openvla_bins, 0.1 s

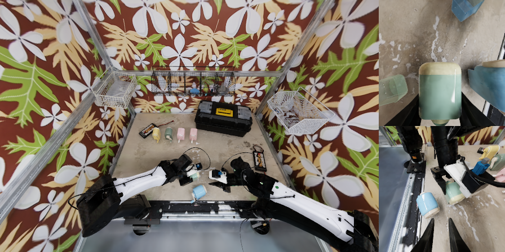R 113 289 620, -81 30 50, 9 -78 62, 26. L 2 301 712, 44 44 79, 32 74 -59, 54. Camera 795, 0 -63 -78

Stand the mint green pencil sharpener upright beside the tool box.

128 128 128 128 128 128 70 128 128 128 128 128 128 34
